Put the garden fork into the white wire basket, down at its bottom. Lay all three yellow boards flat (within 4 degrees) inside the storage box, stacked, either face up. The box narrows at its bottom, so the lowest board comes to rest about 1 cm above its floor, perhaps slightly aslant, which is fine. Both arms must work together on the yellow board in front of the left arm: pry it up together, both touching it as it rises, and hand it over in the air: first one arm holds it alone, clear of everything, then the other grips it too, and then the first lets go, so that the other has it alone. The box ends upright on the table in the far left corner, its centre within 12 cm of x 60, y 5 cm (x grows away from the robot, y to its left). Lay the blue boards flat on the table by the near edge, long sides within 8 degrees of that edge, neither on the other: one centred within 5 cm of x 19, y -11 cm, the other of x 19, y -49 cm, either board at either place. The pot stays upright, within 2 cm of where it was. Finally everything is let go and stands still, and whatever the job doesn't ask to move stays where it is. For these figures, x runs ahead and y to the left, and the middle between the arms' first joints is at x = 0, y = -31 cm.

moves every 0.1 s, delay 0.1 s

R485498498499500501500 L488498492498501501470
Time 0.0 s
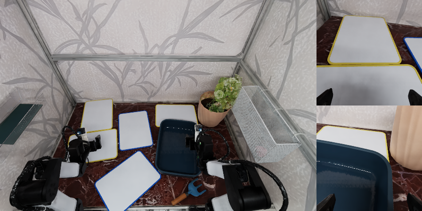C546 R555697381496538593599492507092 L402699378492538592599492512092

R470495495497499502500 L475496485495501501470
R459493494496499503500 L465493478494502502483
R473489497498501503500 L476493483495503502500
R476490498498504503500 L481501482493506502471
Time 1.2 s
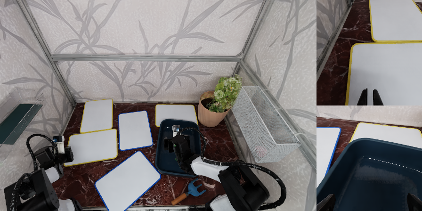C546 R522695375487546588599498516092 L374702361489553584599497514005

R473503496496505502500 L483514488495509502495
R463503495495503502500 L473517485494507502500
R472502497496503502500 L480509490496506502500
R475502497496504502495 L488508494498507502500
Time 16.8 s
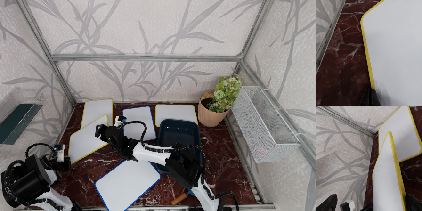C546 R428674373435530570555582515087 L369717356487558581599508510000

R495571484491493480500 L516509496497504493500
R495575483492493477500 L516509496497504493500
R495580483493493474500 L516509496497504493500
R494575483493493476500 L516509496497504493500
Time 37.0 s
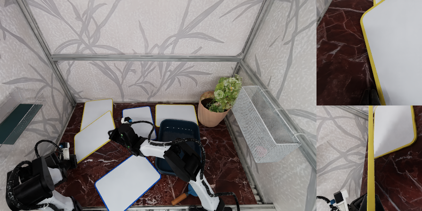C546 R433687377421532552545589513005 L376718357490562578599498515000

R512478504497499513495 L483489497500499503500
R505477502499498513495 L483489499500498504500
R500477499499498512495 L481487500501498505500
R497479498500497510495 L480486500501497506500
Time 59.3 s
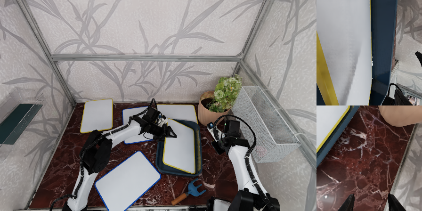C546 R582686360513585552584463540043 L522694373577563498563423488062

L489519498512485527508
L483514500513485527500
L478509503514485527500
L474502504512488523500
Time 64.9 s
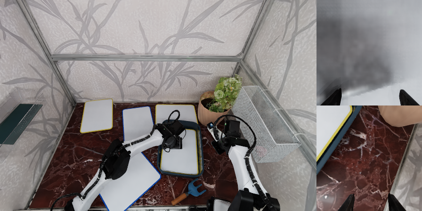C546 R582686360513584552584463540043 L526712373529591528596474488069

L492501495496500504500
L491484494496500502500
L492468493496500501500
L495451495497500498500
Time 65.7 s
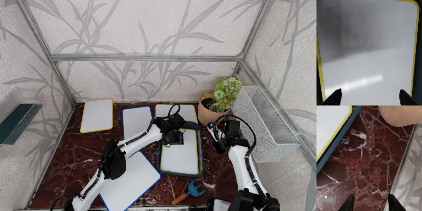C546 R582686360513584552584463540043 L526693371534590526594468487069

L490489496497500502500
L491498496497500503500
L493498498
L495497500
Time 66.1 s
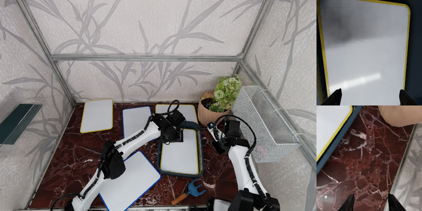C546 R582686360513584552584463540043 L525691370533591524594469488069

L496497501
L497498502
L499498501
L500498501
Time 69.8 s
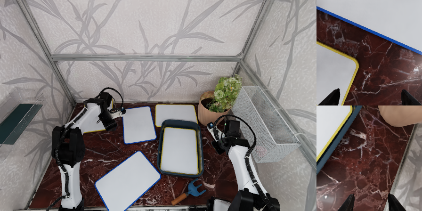C546 R582686360513584552584463540043 L426698399504597524551518416074

L459527510499517509500
L460532510498517509500
L464534509498517509500
L475529507498514507500
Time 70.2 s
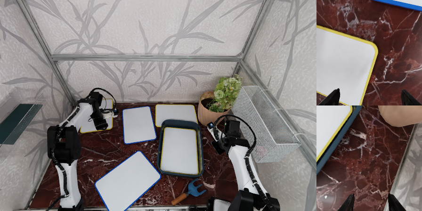C546 R582686360513584552584463540043 L414700402500597526540523411074

L480527506498512506500
L484527504497511505500
L484528503497509504500
L484527502497508504500
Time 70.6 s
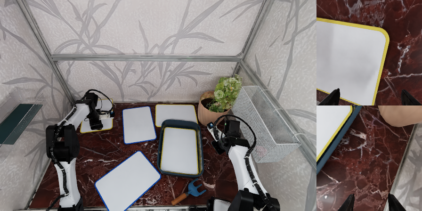C546 R582686360513584552584463540043 L407704405497596527529527408074

L487525502497507503500
L490524501497506503500
L492525499496505502500
L492524499496505502500
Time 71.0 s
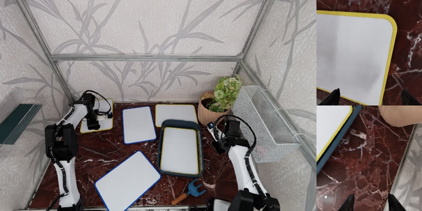C546 R582686360513584552584463540043 L403705406496596528523528407074

L492524499496504502500
L492524499496504502500
L495522498496503501500
L497520498496502501500
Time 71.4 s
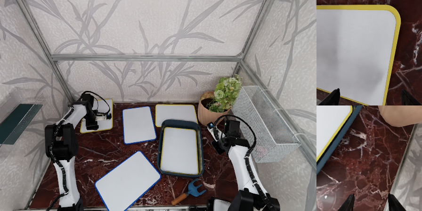C546 R582686360513584552584463540043 L401707407495596528521529406074

L499519497497502501500
L499519497497501500500
L500519497496501500500
L500519495496501500500
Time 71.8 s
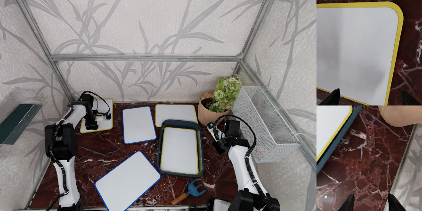C546 R582686360513584552584463540043 L400707407495596529519529406074

L500518495496501500500
L500513496497501500500
L500506498
hold
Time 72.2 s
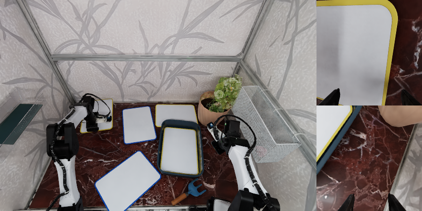C546 R582686360513584552584463540043 L400712406495597525518526405074

hold
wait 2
L498505500499500500500
L497511500498500500500
L497515500497501499500
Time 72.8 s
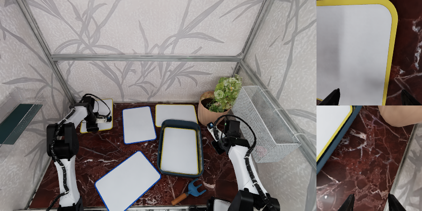C546 R582686360513584552584463540043 L400712406495597525518526405074

L497518500497501499500
L499516501
L500512503
L502512503
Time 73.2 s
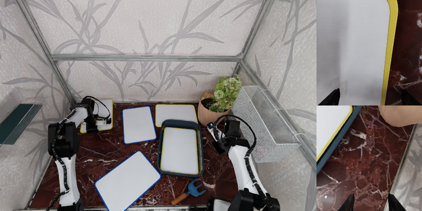C546 R582686360513584552584463540043 L399717405495597522518522404074

L502515503
L502515503
L502515503
L502515503
L502515503
L500514510501505499500
L499513516501510499500
L498511523502514500500
L497511526502515500500
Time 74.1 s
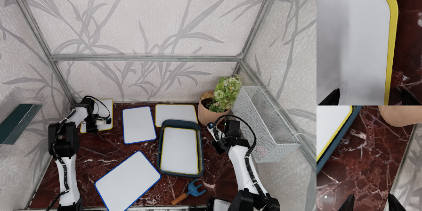C546 R582686360513584552584463540043 L399717408497597523511524404074

L498508523502512500500
L499505524504508500500
L499502529507505500500
L499498534510503500500
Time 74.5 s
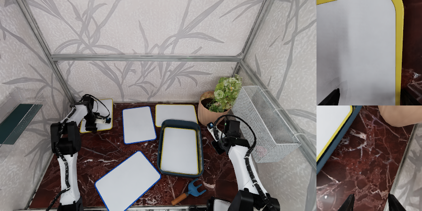C546 R582686360513584552584463540043 L398718409499598519503519402074

L499490535514502500500
L499481536517502500500
L499472537520502500500
L499463538522502500500
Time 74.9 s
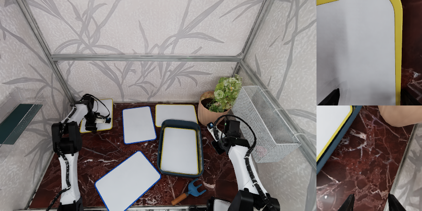C546 R582686360513584552584463540043 L398718409499599517503517402074

L499454538524501500500
L500445539525501500500
L501446539524501500500
L504448538523502500500
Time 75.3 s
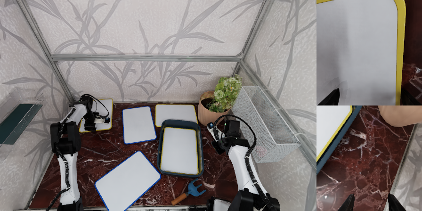C546 R582686360513584552584463540043 L397717410499598519503519402074

L505451538523502500500
L506452538522502500500
L506453538522502500500
L506453538522502500500
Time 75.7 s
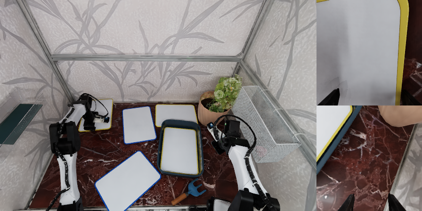C546 R582686360513584552584463540043 L396715410499598520503520402075

L504455537522502500500
L504459536521502500500
L505463535520502500500
L505468533518502499500
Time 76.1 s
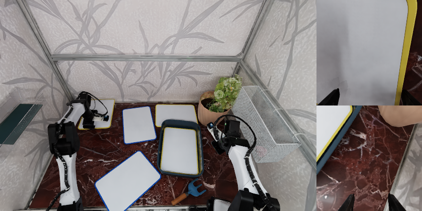C546 R582686360513584552584463540043 L396710412498596526503527404075

L505476527514501499500
L505480527513501499500
L505481527513501499500
L505482527513501499500
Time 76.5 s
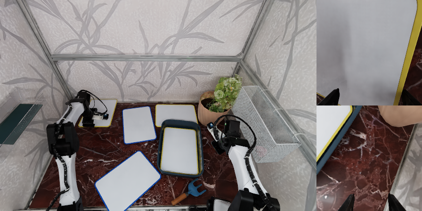C546 R582686360513584552584463540043 L396708412498596527502527404075

L505483527513501499500
L504479527517501499500
L504475528521501500500
L505471528524501500500
L504470529525501499500
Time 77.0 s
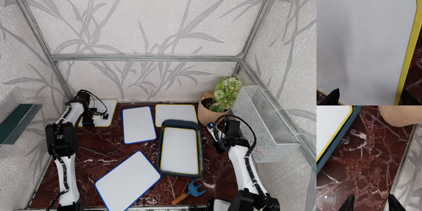C546 R582686360513584552584463540043 L396706412498594533502533406075

L504472529525501499500
L503475529525501499500
L503476529525501499500
L502474529525501499500
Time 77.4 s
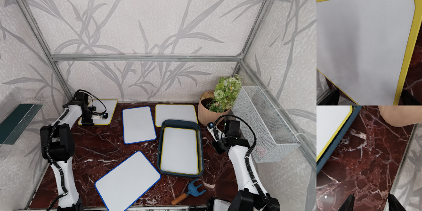C546 R582686360513584552584463540043 L397702413498590544501544410075

L502472530526501499500
L502470531527501499500
L501469531526501499500
L501468532525500499500
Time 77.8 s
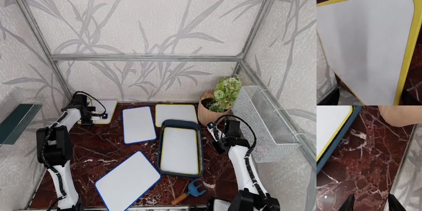C546 R582686360513584552584463540043 L397699413498584554501554416075

L500467531524500499500
L500473523519500500500
L500488510510499499500
L500501502503499499500
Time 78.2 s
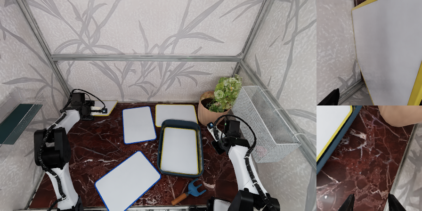C546 R582686360513584552584463540043 L397687423499568573499573432075

L499510497
L499514493496498499500
L499515492495498499500
L500516492495498499500
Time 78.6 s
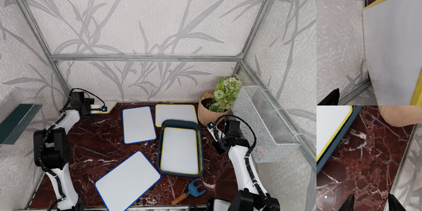C546 R582686360513584552584463540043 L397686424499566575499575434075

L499514492495498499500
L499510494496498499500
L498506496497498499500
L499505497
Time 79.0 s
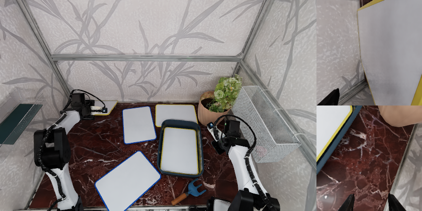C546 R582686360513584552584463540043 L398689423499568573500573432075

L499505497
L499504498
L499503499
L499502500
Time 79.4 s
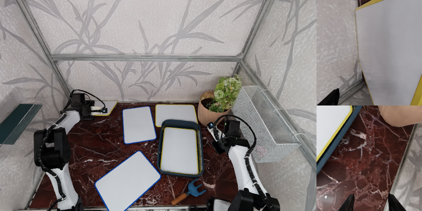C546 R582686360513584552584463540043 L397689422499569572501572431075

hold
hold
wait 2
L500501501506505497493
L500501502513509494493
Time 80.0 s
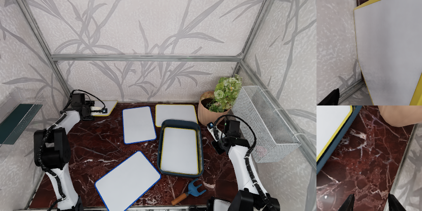C546 R582686360513584552584463540043 L397690422499570572501572430072

L502502502518514491488
L500492505524516490491
L501479510528519490486
L502473512531521491490
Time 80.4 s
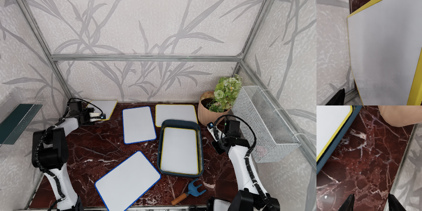C546 R582686360513584552584463540043 L397699418514562577504577437057

L504474512531523492485
L505483509529524493490
L506495504520521494483
L507506499512517496487
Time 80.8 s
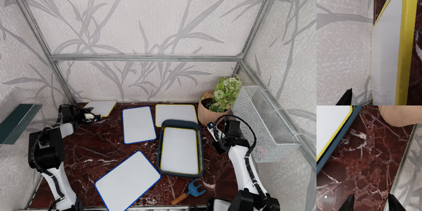C546 R582686360513584552584463540043 L396693421530541586502590456040

L507508497505513497479
L506508496502510498486
L505511495499509499483
L503512495497508499489
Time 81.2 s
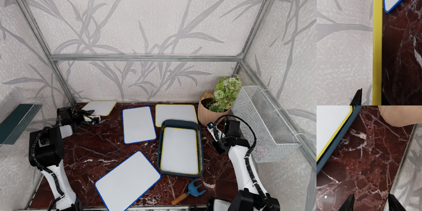C546 R582686360513584552584463540043 L397695420540537584501591460012

L502512496497506499488
L501510498498505499494
L501506496500505499495
L501504494500505499495
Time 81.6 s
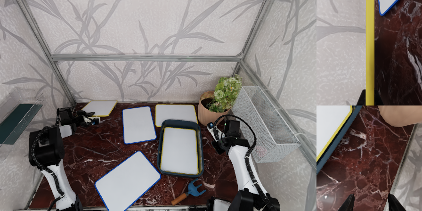C546 R582686360513584552584463540043 L397696419542538582501590457006

L502495482505505499495
L502485470510504500495
L503476460513504500495
L503465458516504500495
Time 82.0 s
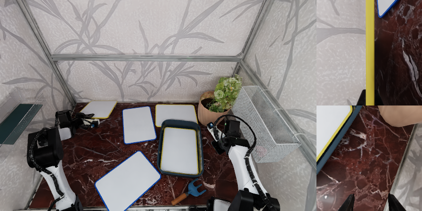C546 R582686360513584552584463540043 L397696412543535584501592461006

L502468474514504500495
L501471488512504500495
L501472500512504502495
L501474501511504502495
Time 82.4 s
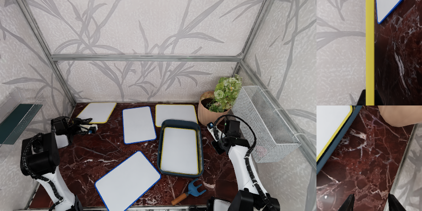C546 R582686360513584552584463540043 L397694405543531584503593464006

L501475501510503502495
L501476500510503502495
L501479500508503502495
L500484500507502502495
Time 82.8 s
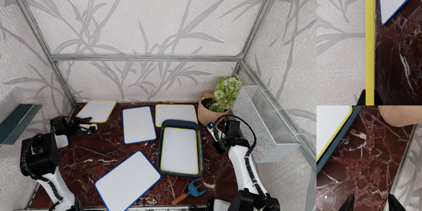C546 R582686360513584552584463540043 L398691405545528585502595468006

L500492500504501501495
hold
L500503500
L499504500
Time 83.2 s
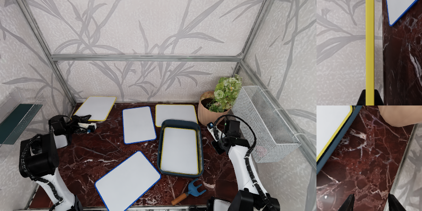C546 R582686360513584552584463540043 L398687405546523586500597474006

L499503500
L499503500
L499504500
L499503500
L499503500
L499503500
L499503500
L499503500
L499503500
L499503500
L500503500
L500502500
L500502500
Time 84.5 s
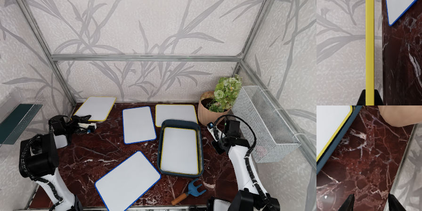C546 R582686360513584552584463540043 L398687405545524586500596473006

hold
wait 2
L514498494
L527495488
L538490483
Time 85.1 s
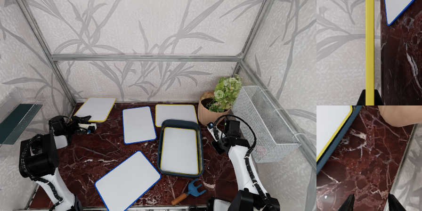C546 R582686360513584552584463540043 L399691403544527586501595469006

L532481490504502501495
L532475492507502501495
L532477491508501501495
L537481486506500501495
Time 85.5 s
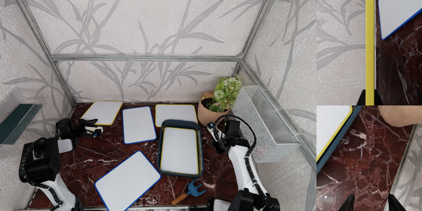C546 R582686360513584552584463540043 L410689398546527584501595469006

L530481491506500501495
L530479492507500501495
L530479491507499501495
L535481487507499501495
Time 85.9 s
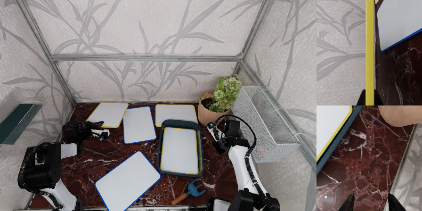C546 R582686360513584552584463540043 L421688393547528584500595469006

L528482491507499500495
L528481492507499500495
L529481491507498500495
L534480488507498500495
